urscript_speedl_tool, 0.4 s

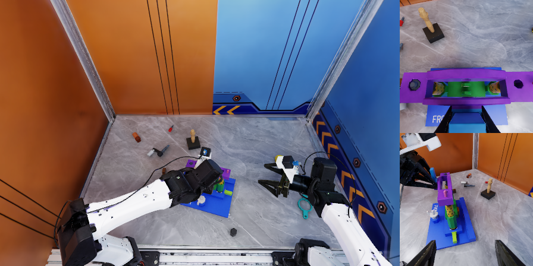R 232 668 381, -85 24 46, 48 1 88, 68. L 9 685 387, 20 72 67, 96 0 -29, 30. Camera 872, -1 75 66, 100 1 0

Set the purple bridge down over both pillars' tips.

speedl(in_tool([0.000, 0.000, 0.000, 0.00, 0.00, 0.00]), a=5) # right
rq_move(66) # right
speedl(in_tool([-0.016, 0.002, 0.015, 0.00, 0.00, 0.00]), a=5) # left
rq_move(255) # left
